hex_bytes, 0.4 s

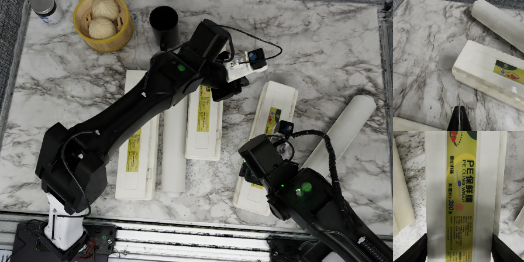R 164 683 64, 4 94 33, 96 6 -28, 73. L 116 649 263, 74 66 10, 15 -1 -99, 0. Camera 780, 0 98 21, 100 0 0

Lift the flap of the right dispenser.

84784C693E428349A9535800800800800800800FFF
